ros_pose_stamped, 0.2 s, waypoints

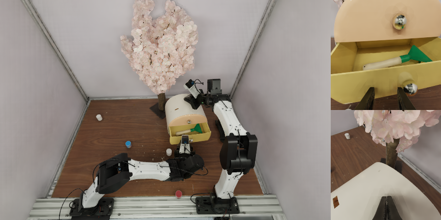R 481 -181 265, 54 67 -51, 79 -62 3, 0. L 274 -162 143, 96 -10 -25, -9 -99 4, 34. Camera -121 -76 890, 64 2 -77, -1 -100 -3
right_pose: {position: {x: 0.4810, y: -0.1808, z: 0.2650}, orientation: {x: -0.779, y: -0.386, z: -0.449, w: 0.207}}
right_gripper: {position: 0.0000}
left_pose: {position: {x: 0.2740, y: -0.1623, z: 0.1433}, orientation: {x: 0.790, y: -0.025, z: 0.610, w: 0.044}}
left_gripper: {position: 0.0342}

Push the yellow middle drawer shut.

right_pose: {position: {x: 0.4797, y: -0.1813, z: 0.2522}, orientation: {x: -0.796, y: -0.377, z: -0.425, w: 0.207}}
left_pose: {position: {x: 0.3089, y: -0.1460, z: 0.1382}, orientation: {x: 0.786, y: 0.009, z: 0.618, w: -0.016}}
left_gripper: {position: 0.0343}
